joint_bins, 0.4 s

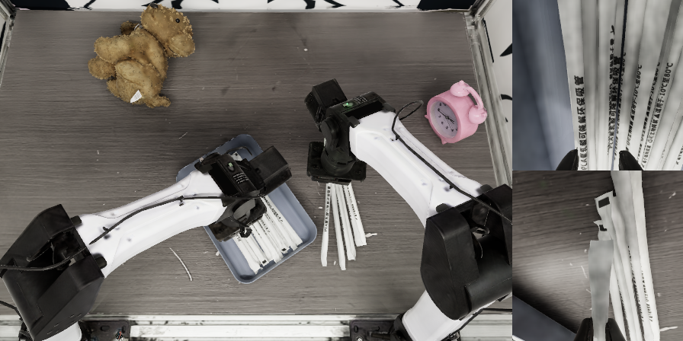R joints 24 107 77 -62 -1 30, 301 -175 65, -5 -2 -100, -12 -99 2, 7. L joints -52 114 83 -56 0 -87, 216 9 47, -1 0 -100, 55 -84 0, 26. Camera 52 -29 843, 32 0 -95, 0 -100 0

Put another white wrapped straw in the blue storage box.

128 127 128 128 127 129 15 143 96 110 113 127 145 122
